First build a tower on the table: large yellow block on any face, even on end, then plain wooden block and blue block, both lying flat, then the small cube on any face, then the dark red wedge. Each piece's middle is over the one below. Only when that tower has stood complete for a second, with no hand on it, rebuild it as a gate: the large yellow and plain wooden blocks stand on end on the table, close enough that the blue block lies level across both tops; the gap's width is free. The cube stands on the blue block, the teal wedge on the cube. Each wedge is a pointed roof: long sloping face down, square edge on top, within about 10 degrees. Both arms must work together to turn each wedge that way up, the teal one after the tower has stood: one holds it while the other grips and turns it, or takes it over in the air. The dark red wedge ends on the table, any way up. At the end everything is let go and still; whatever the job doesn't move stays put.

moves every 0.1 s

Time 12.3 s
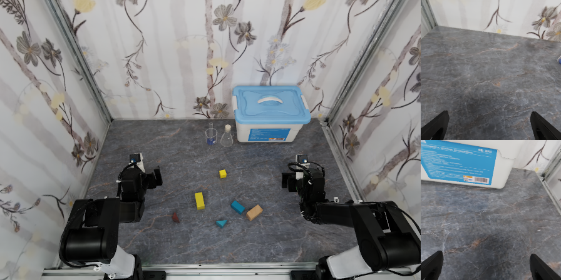C551 R593710378507547588599487498095 L441710384499543590599488507095

R494500495496504503494 L508500497494500500494
R488500489491507506494 L515500493488500499494
R482498483486512509489 L523498490482499499489
R481493481484516511489 L525495490479498498489
R484497478481519512489 L524501486474496499489
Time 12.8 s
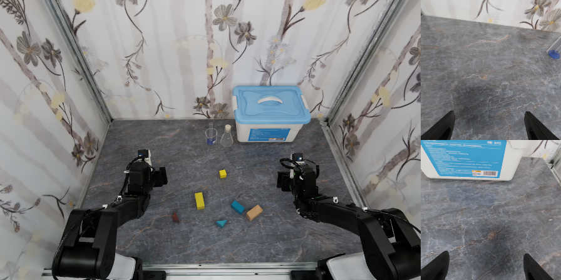C551 R584708375507557582600496494079 L450708382503555583599488504079

R487505472478521511489 L522509480470495499489
R489509467476522511489 L521512475468495500489
R488508465476522510489 L520511473469494500489
R489505466477522510489 L520510473469494500489
R489506466476522510489 L520513473468495501490
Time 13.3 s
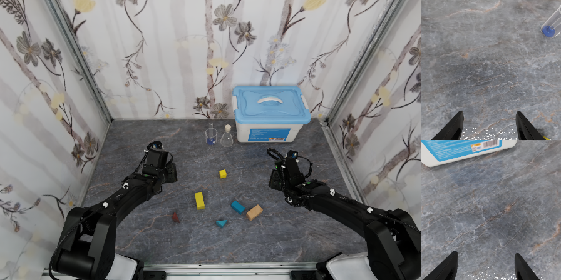C551 R574708367509576564596510474059 L463707377504578562599488508059

R489509465475521509493 L520514472467495501495
R487509463475521509500 L521512471467495501500
R484508463475520510500 L522509470468495501500
R483506463475519511500 L523507469468496500500
R482505463475519511500 L523506468468496500500
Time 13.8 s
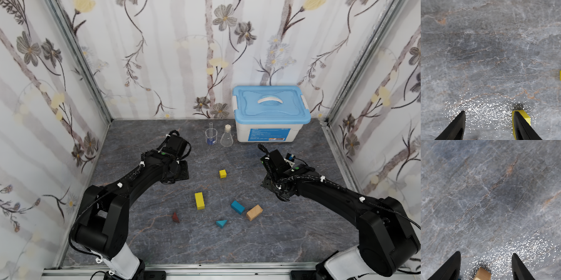C551 R565709359507591541586515452055 L474708371503594533599492514056

R481504462475519511500 L523506468467497500500
R480503462475518511500 L524505467467497500500
R480502462475518510500 L525505466467497500500
R480501463475518510500 L524504465467497501500
R481501465476516509500 L521502467469497501500
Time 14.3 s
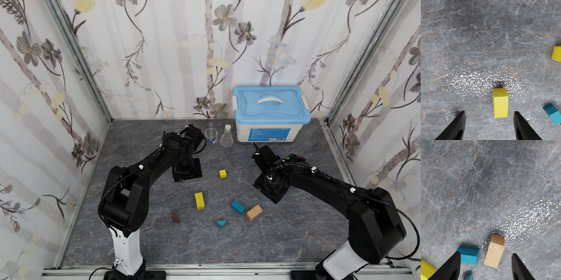C551 R555709350497598518572515432055 L486709365505600502599495516056

R486501469480513507500 L514501470474497501500
R489502472482511505500 L509502471476497502500
R491503475484510504500 L507502473478498502500
R492503478485509504500 L507503476480498502500
R493502481487507503500 L506503478482498502500
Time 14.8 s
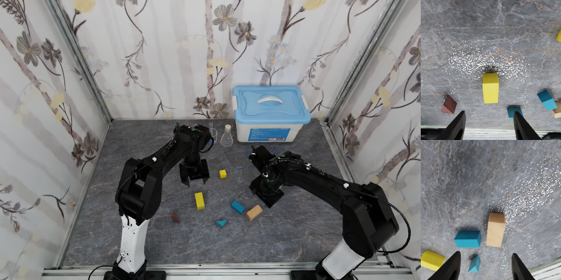C551 R549710344488599503562510422055 L492710360506598482598498518056

R496500484490505501500 L502501480486498502500
R499502487491504501500 L500503483487499502500
R501505489490504500500 L498505485487499502500
R502508490490505501500 L497508486486499502500
R503509490490505500500 L497509486487499502500
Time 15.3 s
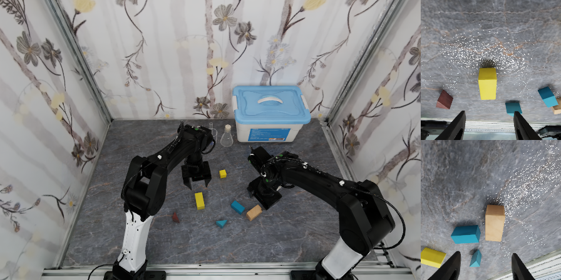C551 R547712341483599497558507419055 L494712358506596473598499519056

R504505491492504500500 L497505486489500502500
R505503492494503499500 L496501488491500502500
R505503492495502498500 L496499490492500502500
R506503492495501497500 L496499490493500502500
R506503492495501497500 L495500490493500503500
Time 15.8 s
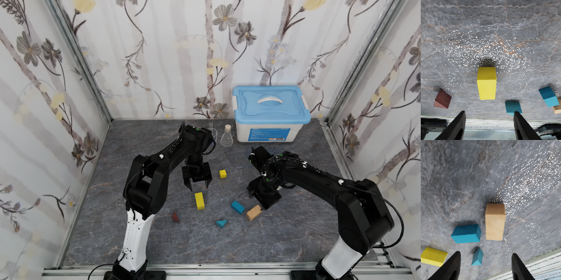C551 R546712341481598495556507418055 L494712357506595470598500519056

R506503492495501497500 L495500489493500503500
R506502492495501497500 L495500491494500502500
R505501493496501498500 L496499493496500502500
R504500495 L498498496
R502500498 L499499498
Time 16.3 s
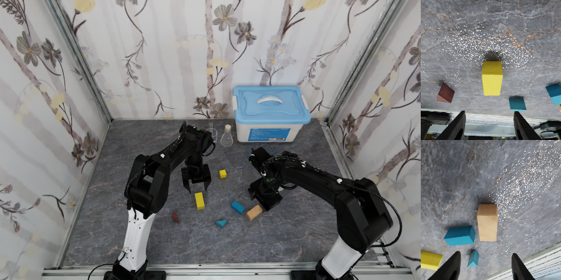C551 R548713339483598492556502417055 L493712354504594465598503519056

hold
hold
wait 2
L501513502
L502524504
L502537502
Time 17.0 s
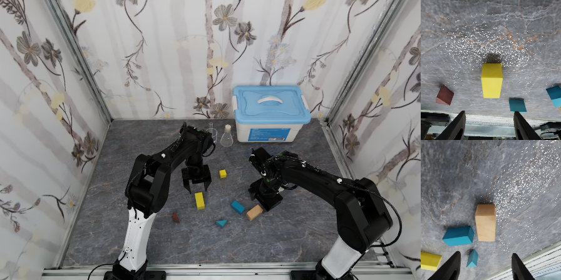C551 R548713339484598491556502417055 L493715354503594465598503519056

L502545499
L502540498
L504533501
L505522504504500498500
L505515504503499498500
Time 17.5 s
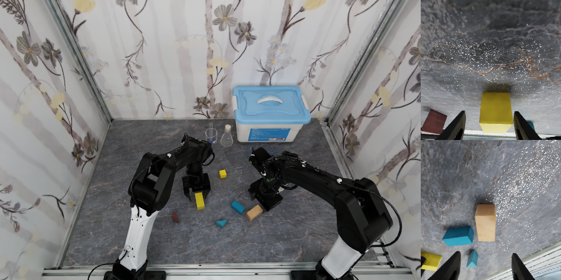C551 R548713339484598491556502417055 L492727353503593464598504519056

L503510503
L502507501
L502506499500499500494
L502505498500500500494
L502505497500500500489
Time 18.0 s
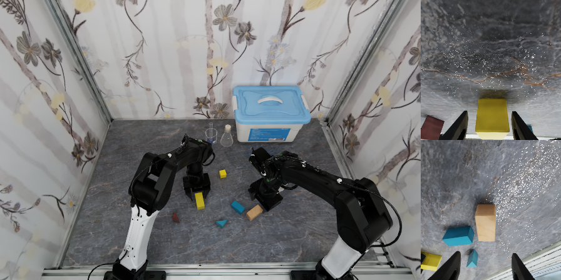C551 R548713339484598491556502417055 L493728354504594465598503519051

L501504498500499500489
L501502499500499500489
L501500500500499500489
L501499500500500500489
L501499500500500500489
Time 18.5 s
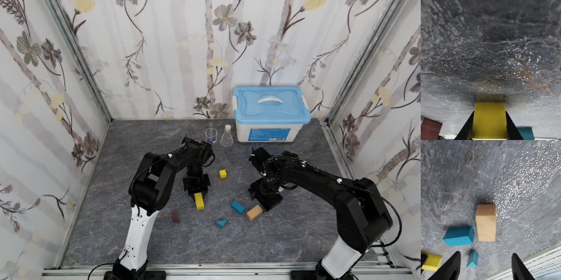C551 R548713339483598491556502417055 L493729354504594465598503520030

L500499500500500500489
L500499500500500500489
L500499500500500500494
L500499500500500500494
L500481500500500500494
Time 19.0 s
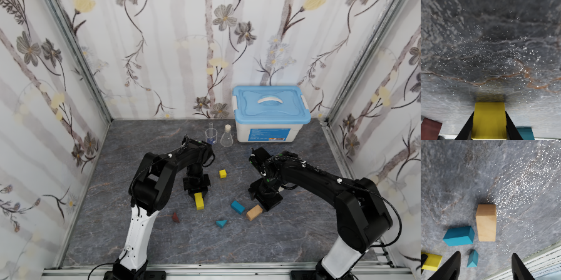C551 R548713339483598491556502417055 L493729353504594465598503520029

L500463500500500500504
L500448501502502498500
L500438501505504495500
L501445498510507491500
L502455498514511487500
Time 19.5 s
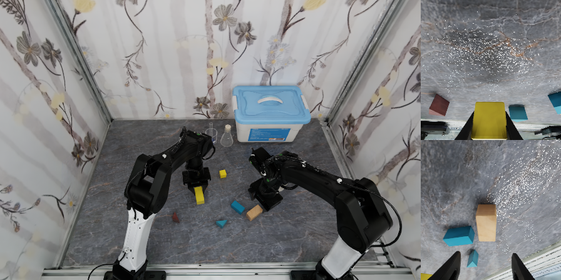C551 R548713339483598491556502417055 L494716354507595468598499517029

L505469500517513484500
L509481504519515483500
L514487509521516482500
L517487513523516481500
L519486515525517481500
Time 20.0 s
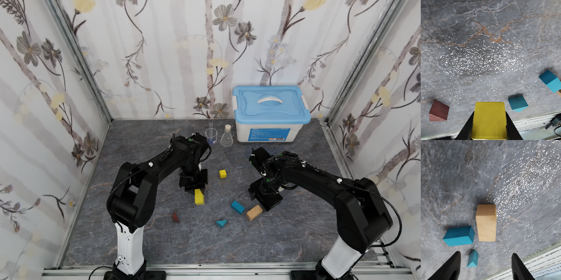C551 R548713339483598491556502417055 L495713352519596482598481501029

L521485517526517480500
L522485517527517480500
L523485518528517481500
L523484518529517481500
L524482519529518481500
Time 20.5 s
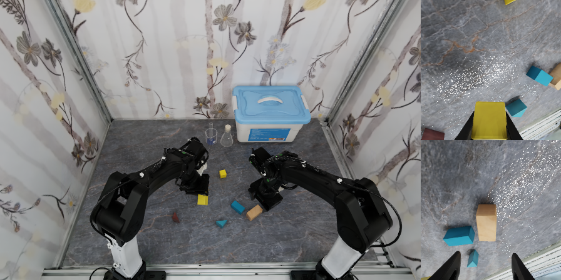C551 R548713339483598491556502417055 L499715352534594497592466479029

L524481521530518481500
L524480521531518481500
L524480520532517482500
L524478520532517482500
L526476521533517482500
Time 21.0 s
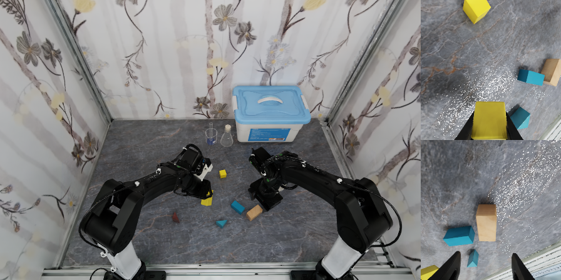C551 R548713339483598491556502417055 L503717354548587509582460458029

L526474522534517482500
L526473521535517482500
L526472521536517482500
L526470521536517482500
L526468521537517482500
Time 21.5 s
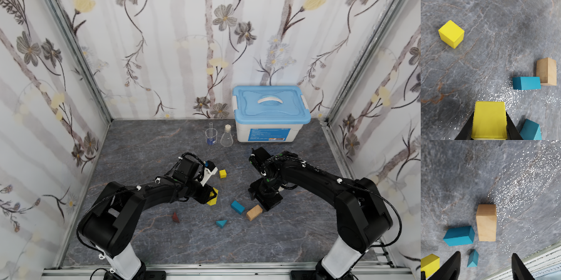C551 R548713339483598491556502417055 L509719356564574522565463434029

L526468520537516482500
L525470519537516483500
L524474518537515484500
L523475516537515484500
L524475515537514484500
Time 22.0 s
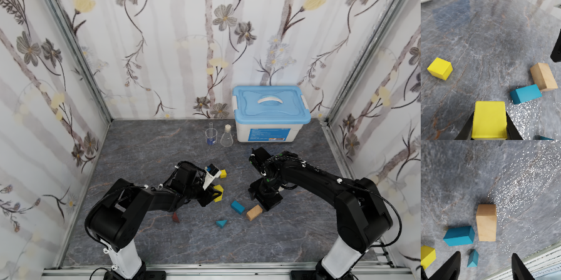C551 R548713339483598491556502417055 L515719359577556530549477416029

L526472515537514484500
L535472518531510487500
L539472517525507489500
L539472518520504491500
L534471522517501492500
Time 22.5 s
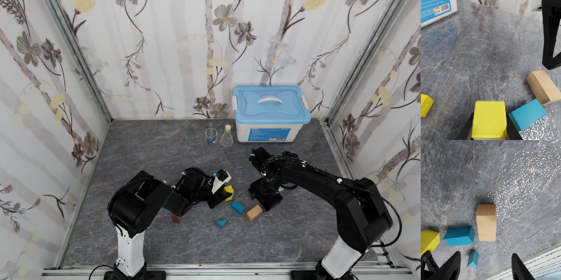C551 R548713339483598491556502417055 L527720360585545529537488408029

L526474523515499493500
L520479520512498494500
L515483518511498495500
L513484516510498495500
L512484515510499494500
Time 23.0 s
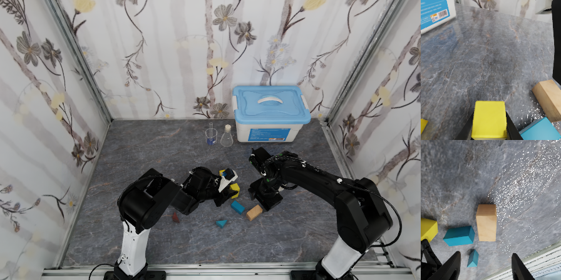C551 R548713339483598491556502417055 L532721362585544530537492408030

L512483516510499494500
L513482516510499494500
L512484514509498494500
L510484512508498495500
L507483511508498495500
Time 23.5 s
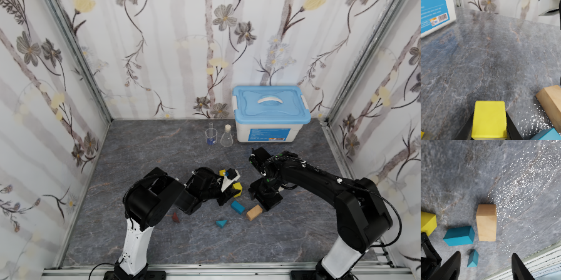C551 R548713339483598491556502417055 L535722364586541531537493407030

L505484511507498496500
L504484511507499496500
L504483511507499495500
L504483511507499496500
L505484510507499496500
L504485508506499496500
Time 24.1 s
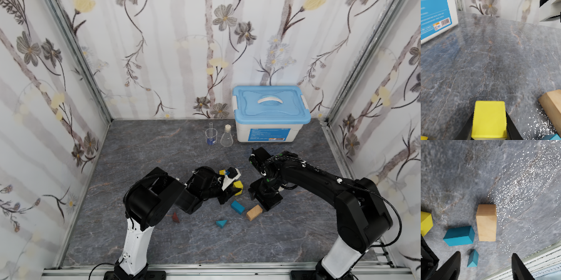C551 R548713339483598491556502417055 L536720365586539533538495407030

L503489505505500497500
L501494502503500498500
L500497501
hold
hold
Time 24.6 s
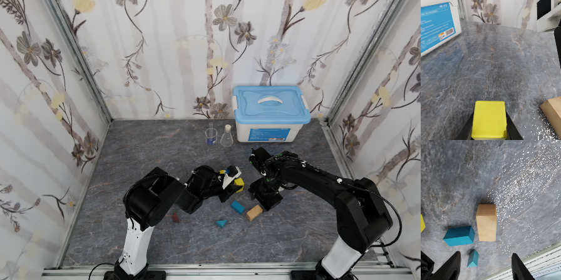C551 R548713339483598491556502417055 L537717366587535535538497407030

L500502498
L500502498
L500502499
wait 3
L500502499
hold
L501507499
L502513499
L502513499
L501508501
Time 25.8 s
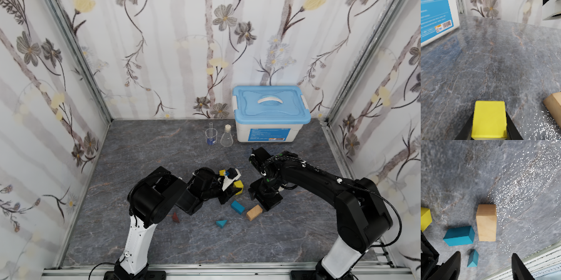C551 R548713339483598491556502417055 L536722366586537534538496407030

L502500501
L502498501
L501498501
L501498501
L501498501
hold
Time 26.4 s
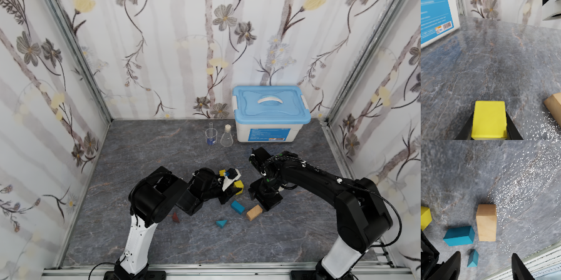C551 R548713339483598491556502417055 L537722366587536534538497407030

R501511502 L501499501500500500526
R502522504 L501499501500500500526
R501534503 L500499501500500500518
R501543499 L500501500
R499538498 L493488497
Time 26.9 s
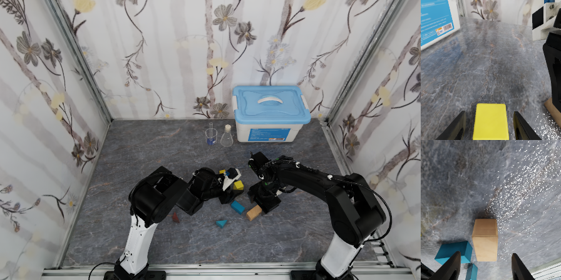C551 R549722340484598490555500416055 L537721366587536534538497407055

R497530500 L485475494
R497517502502498501500 L486475493
R497511501 L482465491
R499509499 L478465491499502502500
R501508497 L476472488497502503500
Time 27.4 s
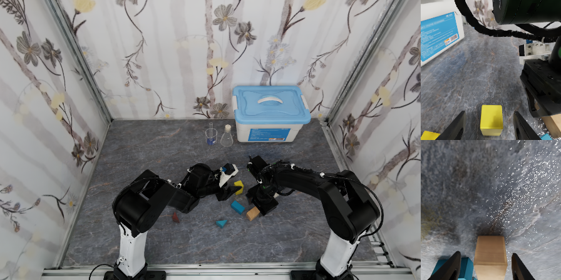C551 R548728341483598492555503416055 L533709366587534536539499408055

R502507495 L474482498497504505500
R502506494 L474497506495506507500
R502506494499499499494 L472514517494507509496
R503506494499499499494 L474516524495509509500
R503506493499499499489 L479520523495510508500
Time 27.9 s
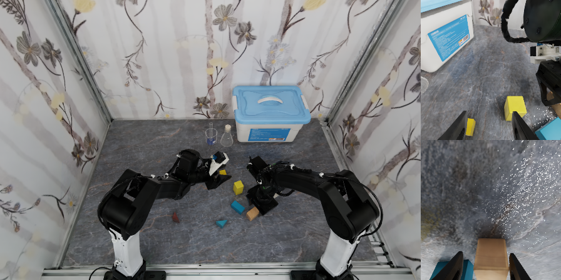C551 R548729341483598492555503416048 L523706375586539534537501407052

R502504494499499499489 L480528520493511509500
R500502497500499500489 L480531518492512509500
R499500500500499500489 L483526514493511508500
R499500499500499500489 L491526505494510506500
R500500499500499500489 L499527495493509505500
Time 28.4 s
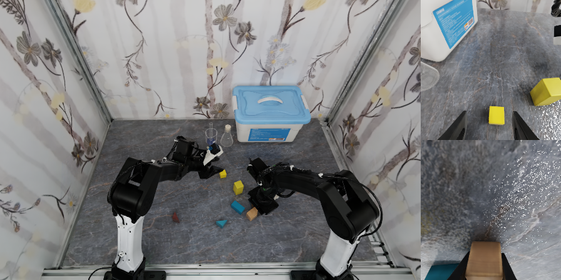C551 R548729340483598491555502417029 L518714387584548526529501404052

R500500500500500500489 L502522490494507504500
R500500500500500500489 L501514490495505502500
R500500500500500500494 L499506491496504501500
R500500499500500500494 L500502492497504500500
R500485500500500500494 L500502492497503500500
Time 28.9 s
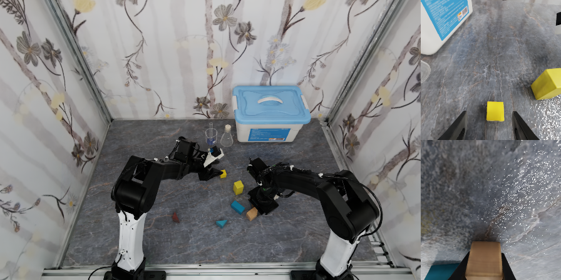C551 R548729340483598491555502417028 L517718386583551523527500404052

R500470500500500500504 L500502492497503499500
R500464500 L500502493497503499500
R494456511502503501500 L500501495498502500500
R491454518502506501500 L500501496
R490456521501508500500
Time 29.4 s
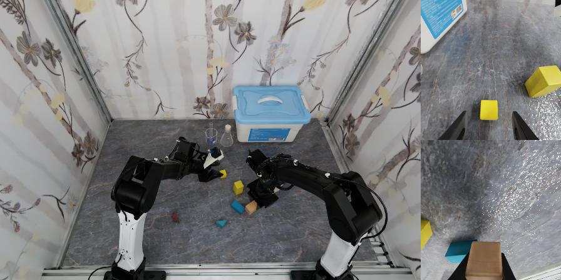C551 R545718344482598493554504416028 L518719384583552519524497403052

R490460523499510500500
R491468523497511498500
R491472525496511497500
R495480517496509498500
R495486518496509498500
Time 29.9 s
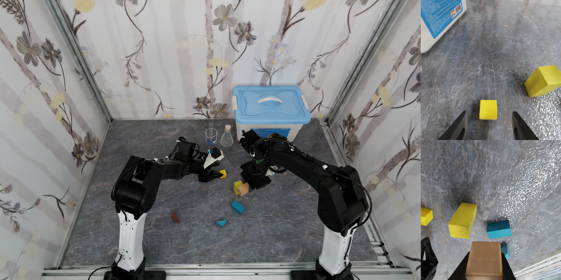C551 R539707355481598496548506412029 L518719384583552519524497403052

R496492517496509498500
R494494522497509498500
R495495521498509499500
R498494517498508499500
R500494513499507499500
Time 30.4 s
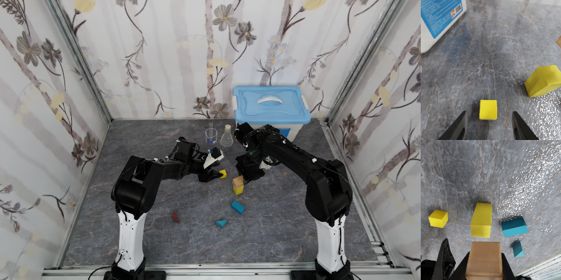C551 R535706363482598495542503409029 L518719384583552519524497403052

R502498508499506499500
R503502505499506499500
R503505505499506499500
R502507506499506499500
R502509506499506499500
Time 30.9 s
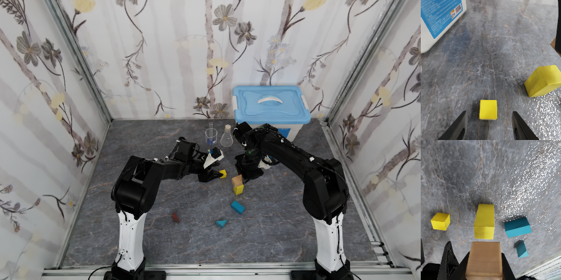C551 R534707363482598495539502408028 L518719384583552519524497403052

R502508506500505500500
R502506506500504500500
R503503505500504500500
R503502505500504500500
R503501504500504500500
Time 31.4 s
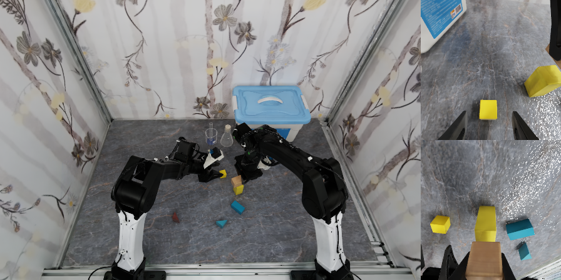C551 R534708364482598495538502407028 L518719384583552519524497403052

R503501504500503500500
R503501503
R502501502
hold
hold
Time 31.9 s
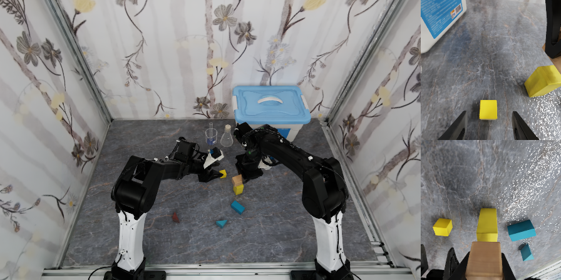C551 R535709365482598495535502406028 L518719384583552519524497403052

hold
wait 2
R500507501501500499500
R499515501
R500516500
R500514500
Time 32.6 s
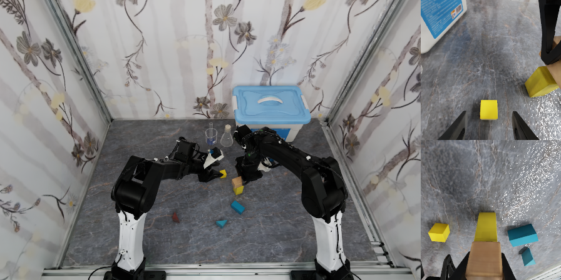C551 R535712365482598495535501406028 L517719384583552519524497403052

R499507502
R499502502
hold
hold
hold
hold
